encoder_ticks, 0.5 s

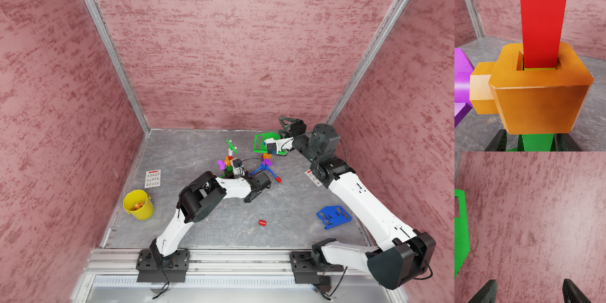R joints 19 72 67 -2 -6 -99, 396 -144 392, 90 43 -13, 5 19 98, 62. L joints -56 127 83 -28 -76 -70, 381 44 108, 84 49 -23, 50 -87 -3, 46. Camera -120 75 863, 63 -2 -78, 0 -100 3
2269,2865,2805,2030,1975,926,62,1416,3495,2995,1728,1187,1254,46

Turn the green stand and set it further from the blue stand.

2269,2865,2805,2030,1975,926,62,1432,3483,2986,1783,1206,1304,47
